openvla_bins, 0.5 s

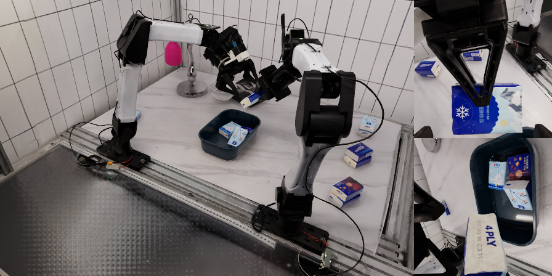R 162 -135 998, -47 32 82, 51 86 -5, 17. L 128 -165 1025, 59 73 -34, -79 45 -42, 88. Camera 718, 1 -80 -59

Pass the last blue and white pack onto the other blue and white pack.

128 128 127 129 128 128 29 138 145 122 131 127 131 254
